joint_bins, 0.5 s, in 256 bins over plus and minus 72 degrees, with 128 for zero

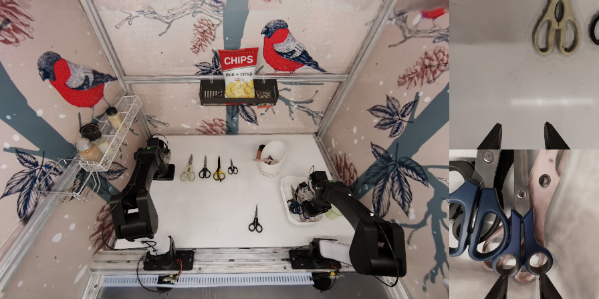R joints -3 70 40 -56 6 -21, 183 -334 51, 3 -11 -99, 27 -95 12, 28. L joints 8 90 75 -63 3 9, 319 342 138, 20 0 -98, -1 -100 0, 38. Camera -148 70 883, 65 0 -76, -1 -100 0

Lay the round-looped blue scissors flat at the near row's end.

128 130 124 133 128 127 84 128 128 128 128 128 128 112
